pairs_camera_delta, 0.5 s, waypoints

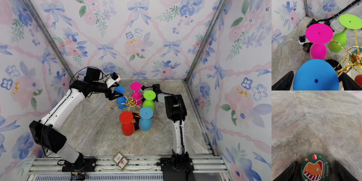R 70 59 1072, -62 8 78, 57 -63 52, 67. L -105 -4 738, 80 11 59, 35 71 -61, 87. Camera 879, -1 -64 -77

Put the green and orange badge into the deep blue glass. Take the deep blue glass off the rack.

R: position x=+1 y=+4 z=+2 rotation rx=-1.0 ry=+0.7 rz=-0.1 grip=-31 | L: grip=-26
